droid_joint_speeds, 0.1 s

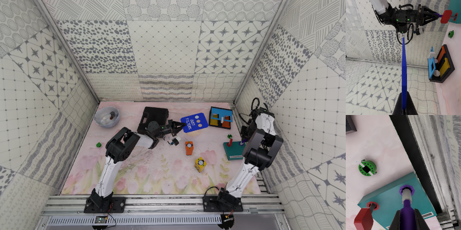R joints -31 115 96 -70 0 -5, 333 -502 84, 0 0 -100, -44 -90 0, 20. L joints -36 133 72 75 43 80, 389 -117 169, 17 -97 19, 1 -19 -98, 3. Camera -106 -40 878, 63 -1 -78, -1 -100 1

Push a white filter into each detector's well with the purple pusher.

[0.00, 0.01, -0.09, 0.10, 0.00, 0.00, 0.94, 0.00, 0.00, 0.00, 0.00, 0.00, 0.00, 1.00]
